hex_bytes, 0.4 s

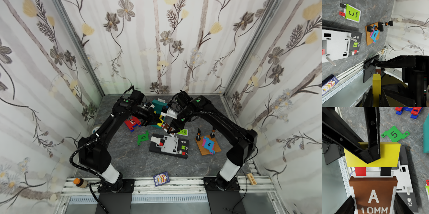R 55 656 374, -58 80 -15, 32 39 86, 54. L -10 631 403, 82 57 -8, 57 -80 16, 10. Camera 908, 0 78 63, 100 0 0

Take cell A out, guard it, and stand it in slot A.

8D37F27C97FD8CE781DC27807D488F7EB79E78FF88
